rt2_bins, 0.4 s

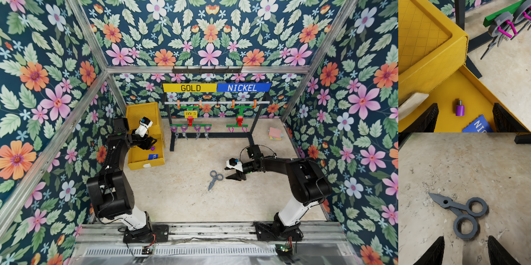R 273 -96 54, 0 84 -54, 100 -1 -2, 52. L 413 319 192, 60 -42 -68, -55 -84 3, 62. Camera -117 68 886, 63 -1 -77, -1 -100 0

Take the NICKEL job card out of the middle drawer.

0 128 128 128 128 128 128 102 110 129 128 144 164 170 73
